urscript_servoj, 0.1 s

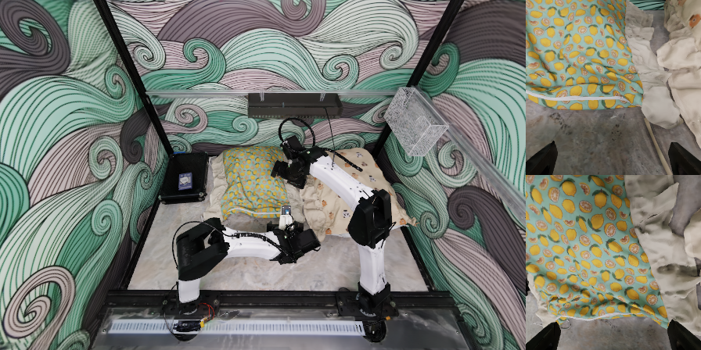R joints 33 118 113 -58 -1 50, 421 -33 181, 39 25 -89, -23 -91 -35, 92. L joints -72 107 66 -24 -55 -59, 257 -24 106, 86 3 -52, 2 -100 -2, 92. Camera -153 45 866, 66 1 -75, 1 -100 -1
servoj([0.5686, 2.0623, 1.9720, -1.0203, -0.0105, 0.8731]) # right
rq_move(1) # right
servoj([-1.2493, 1.8669, 1.1520, -0.4239, -0.9581, -1.0224]) # left
rq_move(3) # left

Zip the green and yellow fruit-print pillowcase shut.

servoj([0.5718, 2.0684, 1.9698, -1.0143, -0.0032, 0.8775]) # right
servoj([-1.2486, 1.8654, 1.1540, -0.4115, -0.9582, -1.0173]) # left
rq_move(0) # left
